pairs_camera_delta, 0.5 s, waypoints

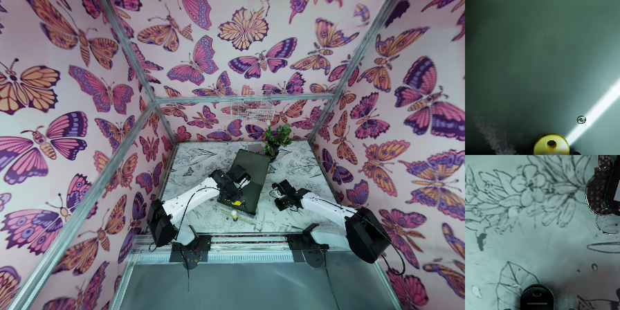R 286 298 855, -8 44 89, 91 -34 25, 35. L 15 212 750, 23 47 85, 62 61 -50, 20. Camera 877, -3 -63 -77

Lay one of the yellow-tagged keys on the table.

R: position x=-1 y=+0 z=+0 rotation rx=-0.5 ry=-0.6 rz=-0.7 grip=+1 | L: position x=+6 y=-33 z=-32 rotation rx=-2.6 ry=-4.2 rz=-1.0 grip=-6
